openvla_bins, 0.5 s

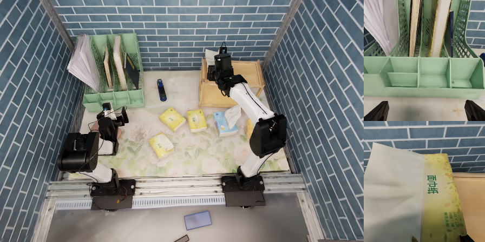R 177 -251 951, 3 -47 88, 100 4 -2, 63. L -350 -55 1006, -14 -73 66, 99 -12 7, 93. Camera 966, 2 -50 -86

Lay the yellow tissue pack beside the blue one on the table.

126 146 117 128 127 125 155 128 128 128 128 128 128 255
